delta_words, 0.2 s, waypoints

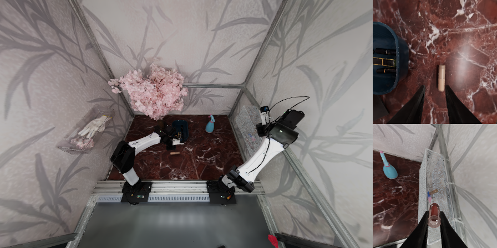R 451 461 371, 35 62 70, 90 -44 -6, 22. L -84 805 412, 37 93 10, 12 5 -99, 38. Camera 899, 1 77 64, 100 -2 0

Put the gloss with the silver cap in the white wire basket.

R right 30 down 20 tipnear 1 ccw 1 tipright 1 close 11 L left 36 down 18 near 20 tipnear 4 cw 1 tipleft 7 open 1
